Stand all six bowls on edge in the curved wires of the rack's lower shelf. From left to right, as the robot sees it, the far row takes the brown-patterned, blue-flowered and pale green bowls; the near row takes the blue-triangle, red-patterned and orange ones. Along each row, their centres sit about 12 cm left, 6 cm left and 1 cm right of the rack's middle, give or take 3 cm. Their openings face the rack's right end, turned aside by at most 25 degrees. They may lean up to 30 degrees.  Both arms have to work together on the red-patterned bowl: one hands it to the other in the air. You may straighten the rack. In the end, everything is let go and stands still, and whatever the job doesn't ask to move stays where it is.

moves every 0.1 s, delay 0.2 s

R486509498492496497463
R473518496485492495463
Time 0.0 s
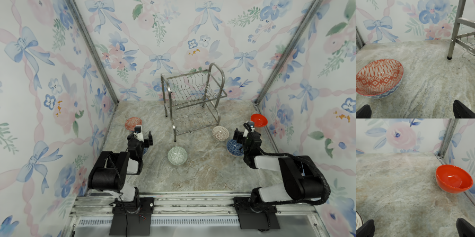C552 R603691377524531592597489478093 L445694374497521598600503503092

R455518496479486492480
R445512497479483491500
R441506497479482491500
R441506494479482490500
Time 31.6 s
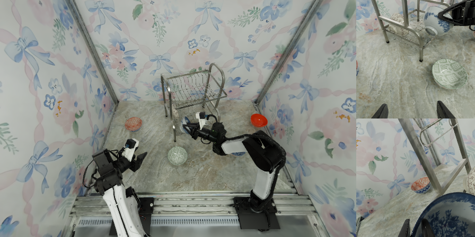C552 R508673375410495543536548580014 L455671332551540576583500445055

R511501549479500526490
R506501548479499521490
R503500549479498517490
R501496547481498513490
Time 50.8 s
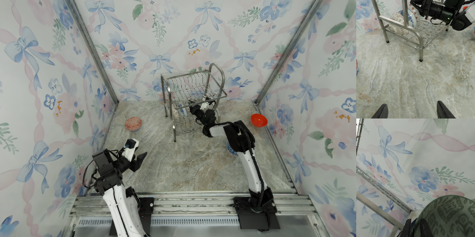C552 R518679427442481579543576549011 L455671332551540576583500445055

R501502504490486505490
R501504504489491504490
R500505505488496503490
R499504504487498502490
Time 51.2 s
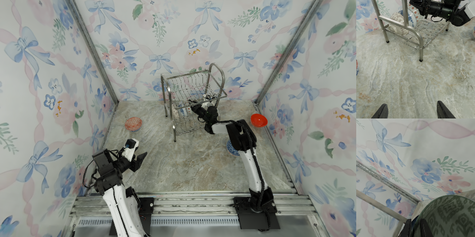C552 R518680429433486573533582546011 L455671332551540576583500445055

R499503504487499501490
R499503504486499501490
R500503503485500501490
R500503502487500501490
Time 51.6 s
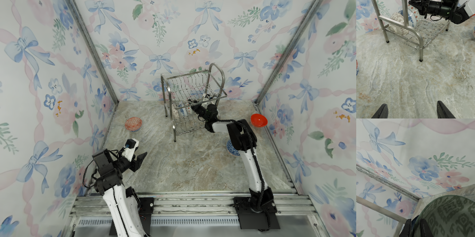C552 R518681431433490573532586541011 L455671332551540576583500445055

R500504500489499501490
R499506499491499500490
R499508498493499500490
R499511497493498500490
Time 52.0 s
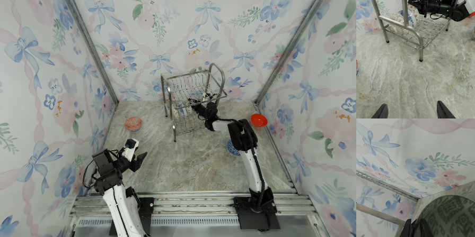C552 R518681432433494574531588535011 L455671332551540576583500445055

R499514497493498500490
R502515498493498500490
R504515498493498500490
R509516500493498500490
R513516501492498500490
R512512501493498500490
R510509500493498499490
R508508500494499499490
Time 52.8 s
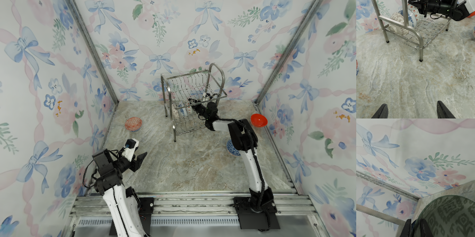C552 R518681433433494574530589534011 L455671332551540576583500445055

R505507498494499499490
R505507498494499499490
R505507498494499499490
R505507498494499499490
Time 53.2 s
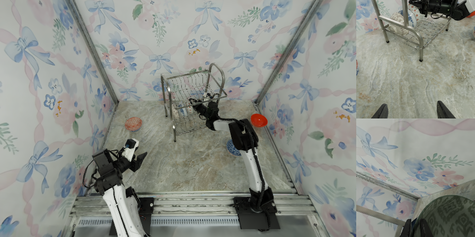C552 R520681433433495574530589533011 L455671332551540576583500445055

R505507498494499499490
R504507498495499499490
R503507498496499500490
R501505498497499500490
R499504498
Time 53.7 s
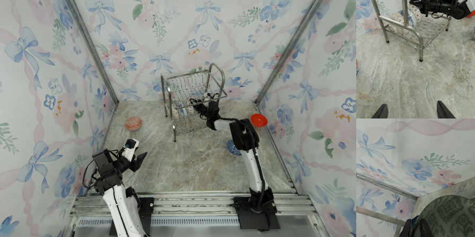C552 R521682433433498574531590531011 L455671332551540576583500445055

R497504497
R497504498
R497503498
R498503499
